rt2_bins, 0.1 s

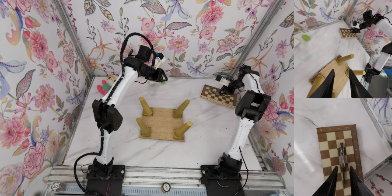R 513 -449 77, 34 28 -90, 81 -57 13, 29. L 418 -8 299, 24 -73 -64, -63 -62 47, 34. Camera -148 75 858, 61 1 -79, 0 -100 -1

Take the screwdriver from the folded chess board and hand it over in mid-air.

0 128 128 128 128 128 128 180 128 128 128 128 128 128 164
